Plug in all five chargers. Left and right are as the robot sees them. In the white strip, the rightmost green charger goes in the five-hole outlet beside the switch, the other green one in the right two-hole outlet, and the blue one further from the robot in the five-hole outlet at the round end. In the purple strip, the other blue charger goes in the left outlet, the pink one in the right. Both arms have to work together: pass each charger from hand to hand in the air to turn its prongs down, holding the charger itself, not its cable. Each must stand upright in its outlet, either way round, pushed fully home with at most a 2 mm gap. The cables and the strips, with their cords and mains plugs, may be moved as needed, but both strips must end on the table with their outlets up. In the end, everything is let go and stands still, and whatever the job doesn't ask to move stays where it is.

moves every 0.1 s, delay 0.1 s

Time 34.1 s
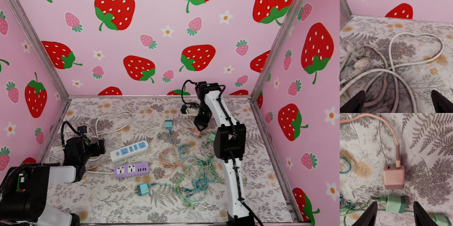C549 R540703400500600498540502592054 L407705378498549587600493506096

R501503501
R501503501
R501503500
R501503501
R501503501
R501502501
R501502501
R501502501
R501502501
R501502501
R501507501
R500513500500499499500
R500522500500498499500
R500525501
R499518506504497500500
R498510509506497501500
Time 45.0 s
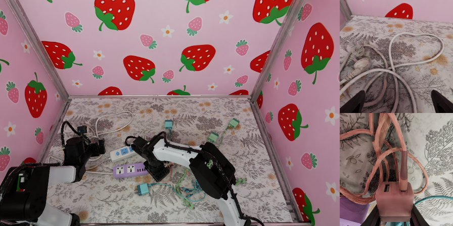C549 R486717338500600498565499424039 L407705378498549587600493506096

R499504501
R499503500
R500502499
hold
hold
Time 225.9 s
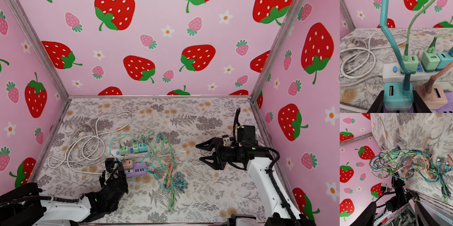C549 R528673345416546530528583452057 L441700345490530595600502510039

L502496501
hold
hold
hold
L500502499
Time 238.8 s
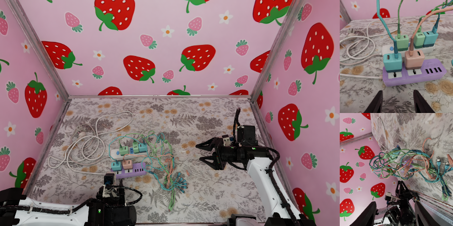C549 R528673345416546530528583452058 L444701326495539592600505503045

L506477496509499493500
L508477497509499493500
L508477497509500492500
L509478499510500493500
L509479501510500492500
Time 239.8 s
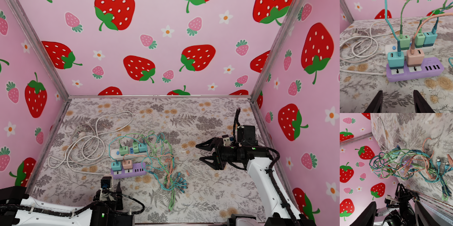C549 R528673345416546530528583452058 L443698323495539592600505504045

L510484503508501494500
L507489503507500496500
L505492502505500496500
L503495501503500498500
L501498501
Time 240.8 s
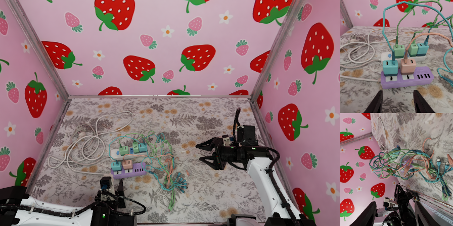C549 R528673345416546530528583452058 L446694324498531595600498503045

hold
hold
hold
L500502499
hold
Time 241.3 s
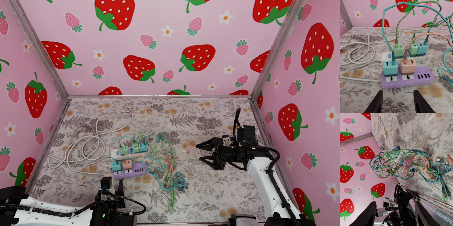C549 R528673345416546530528583452058 L446694324498531595600499503045

hold
hold
hold
hold
hold
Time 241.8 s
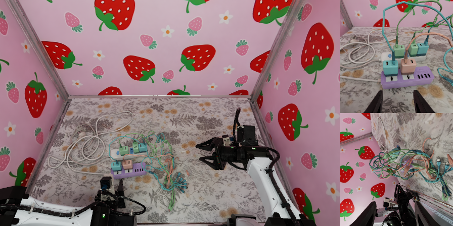C549 R528673345416546530528583452058 L446694324498531595600499503045

done
